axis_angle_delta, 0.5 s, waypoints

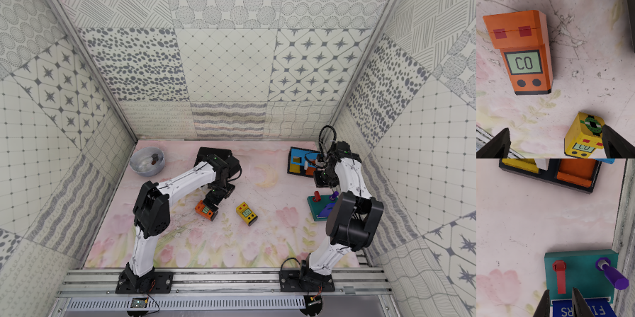R 347 -415 128, 18 -2 -98, 2 -100 2, 23. L 279 29 95, -9 0 -100, 82 -57 -7, 92. Camera -106 -40 878, 63 -1 -78, -1 -100 1

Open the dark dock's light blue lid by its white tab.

right position: 5.4 1.3 0.2; rotation: -0.08 -0.96 -0.27 27.4; gripper: 0.6
left position: 2.0 7.7 2.6; rotation: -0.15 -0.22 0.96 12.3; gripper: 9.2
